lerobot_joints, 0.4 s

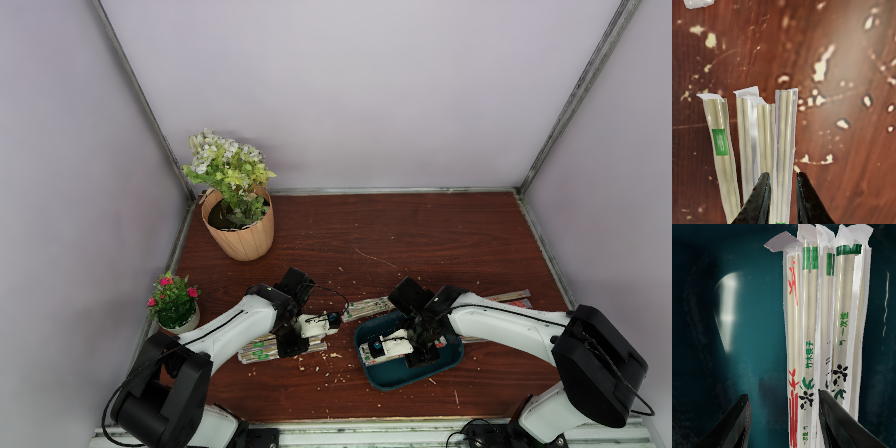R joints 44 92 53 -43 -7 -58, 185 -91 37, -4 16 -99, 98 22 -1, 45. L joints -28 83 46 -46 7 49, 209 166 47, 3 -17 -99, -98 -20 1, 17. Camera -102 75 896, 62 0 -78, -2 -100 -1
{"right_j1.pos": 44.3, "right_j2.pos": 91.5, "right_j3.pos": 52.6, "right_j4.pos": -42.9, "right_j5.pos": -7.0, "right_j6.pos": -57.9, "right_grip.pos": 53, "left_j1.pos": -27.7, "left_j2.pos": 83.1, "left_j3.pos": 46.5, "left_j4.pos": -46.2, "left_j5.pos": 6.9, "left_j6.pos": 49.1, "left_grip.pos": 20}

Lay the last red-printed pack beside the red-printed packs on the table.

{"right_j1.pos": 47.8, "right_j2.pos": 92.7, "right_j3.pos": 58.0, "right_j4.pos": -46.3, "right_j5.pos": -6.6, "right_j6.pos": -54.5, "right_grip.pos": 31, "left_j1.pos": -27.7, "left_j2.pos": 83.1, "left_j3.pos": 46.5, "left_j4.pos": -46.2, "left_j5.pos": 6.9, "left_j6.pos": 49.1, "left_grip.pos": 19}
